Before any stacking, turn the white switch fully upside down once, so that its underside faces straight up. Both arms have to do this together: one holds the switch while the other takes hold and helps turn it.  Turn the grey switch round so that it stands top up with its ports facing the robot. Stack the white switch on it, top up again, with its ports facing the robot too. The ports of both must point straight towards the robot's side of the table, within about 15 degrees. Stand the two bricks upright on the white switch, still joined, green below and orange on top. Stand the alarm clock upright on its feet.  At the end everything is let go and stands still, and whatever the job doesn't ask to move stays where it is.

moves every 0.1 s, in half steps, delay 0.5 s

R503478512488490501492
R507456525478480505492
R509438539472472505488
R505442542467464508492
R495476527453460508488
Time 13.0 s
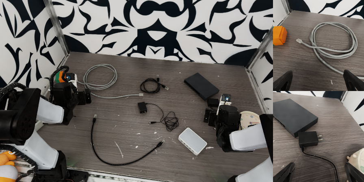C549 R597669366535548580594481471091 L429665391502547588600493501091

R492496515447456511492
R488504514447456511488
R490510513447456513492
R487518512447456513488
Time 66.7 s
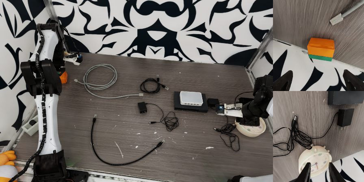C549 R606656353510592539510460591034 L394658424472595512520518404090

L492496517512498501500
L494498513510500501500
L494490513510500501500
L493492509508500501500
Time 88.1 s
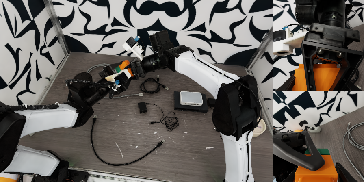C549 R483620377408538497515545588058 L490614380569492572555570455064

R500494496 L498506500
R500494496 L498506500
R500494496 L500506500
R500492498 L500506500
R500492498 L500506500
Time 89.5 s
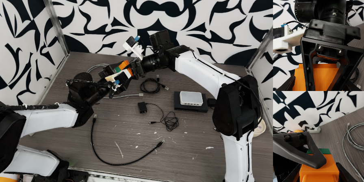C549 R483620377407538497515544589058 L490614380569493572556570455064

R500500500500500500461
R500500500500500500480
R500500500500500500486
R500500500500500500486
R500500502500500500486
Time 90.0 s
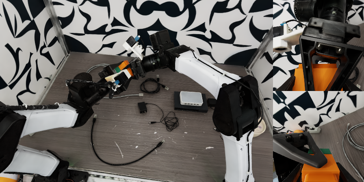C549 R483619377407538497515544589049 L490615380568493573556570454064

L502498500500500500528
L500500500500498500528
L500500500500500500519
hold
hold
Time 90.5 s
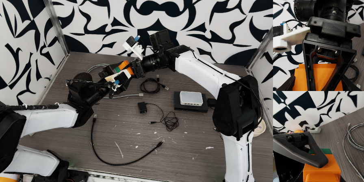C549 R483619377407537497515544588033 L490615380568493573556569454064

hold
L481502476
L460504455
L444504436
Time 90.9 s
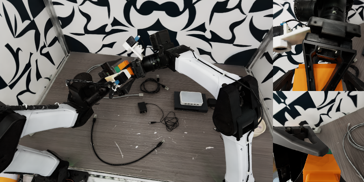C549 R483619377407537497515544588033 L490615380568493573556569455090

L439494431
R527512503503498492490 L464496454
R555526505506496481490 L487504477
R580538508509494473490 L503512494496504502500
R569542508505494475490 L506512497496502502500
R571560501503494471490 L504510498
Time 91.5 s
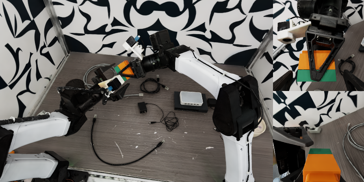C549 R483619377407537497515544589033 L483616374567493574557569456090

R572578497500492468490 L504508500
R583588500500490464490 L502506500
R567578502496492470490 L502504500
R573576501496492468490
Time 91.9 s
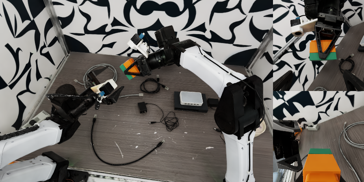C549 R490617379409542498516538591033 L479615370567491574557570457090

R576576497498492466490
R584578496500490464490
R570570497496492470490
R572572497496492470490
